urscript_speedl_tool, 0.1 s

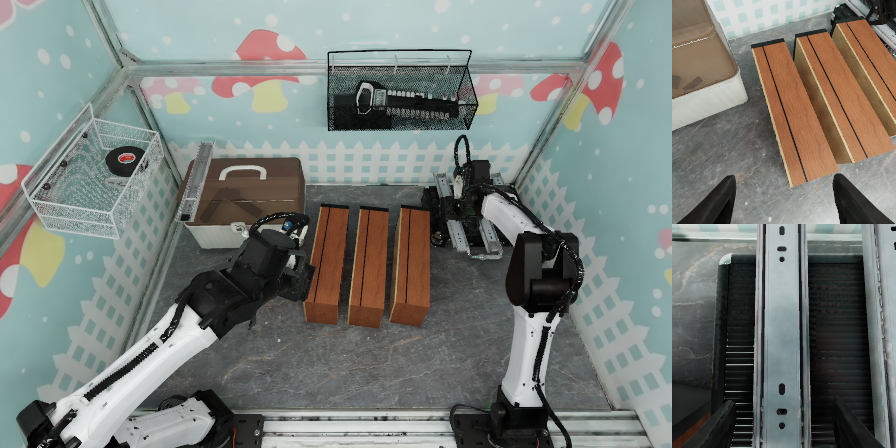R 353 785 680, -1 84 54, 100 0 2, 66. L -77 622 389, 30 67 69, 92 0 -40, 66. Camera 873, 1 78 63, 100 -1 0

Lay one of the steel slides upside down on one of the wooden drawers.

speedl(in_tool([-0.010, 0.000, 0.008, 0.00, -0.03, 0.00]), a=5) # right
rq_move(83) # right
speedl(in_tool([0.000, 0.000, 0.000, 0.00, 0.00, 0.00]), a=5) # left
rq_move(83) # left
